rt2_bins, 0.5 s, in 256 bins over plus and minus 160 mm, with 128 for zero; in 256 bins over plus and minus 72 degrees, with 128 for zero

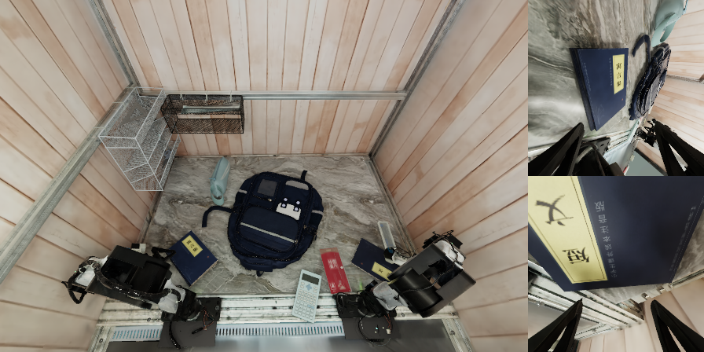R 78 -495 28, -12 -11 -99, 72 -70 -1, 89. L 132 394 98, 52 -55 -65, 45 -47 76, 93. Camera -117 52 888, 63 -1 -78, -2 -100 0

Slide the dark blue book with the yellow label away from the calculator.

0 128 128 125 128 128 128 10 128 128 128 128 128 128 0
